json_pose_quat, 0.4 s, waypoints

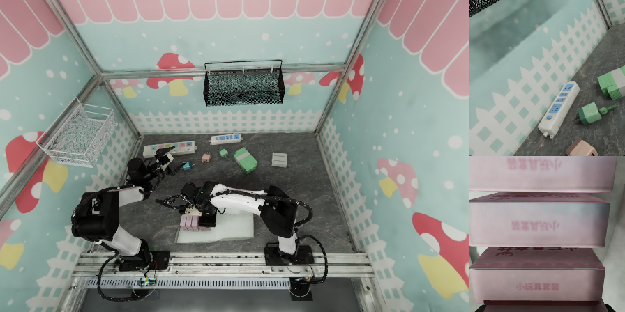R 144 31 91, 1 12 -99, 100 -5 0, 65. L 402 172 202, 65 -76 -2, -65 -54 -53, 82. Camera -152 -93 922, 60 0 -80, -3 -100 -2
{"right": {"position": [0.144, 0.031, 0.091], "rotation": [0.042, -0.724, -0.687, -0.046], "gripper": 0.065}, "left": {"position": [0.402, 0.172, 0.202], "rotation": [0.108, 0.540, -0.465, 0.693], "gripper": 0.082}}

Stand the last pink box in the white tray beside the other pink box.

{"right": {"position": [0.142, 0.027, 0.083], "rotation": [0.040, -0.724, -0.687, -0.038], "gripper": 0.061}, "left": {"position": [0.403, 0.173, 0.202], "rotation": [0.108, 0.541, -0.465, 0.693], "gripper": 0.084}}
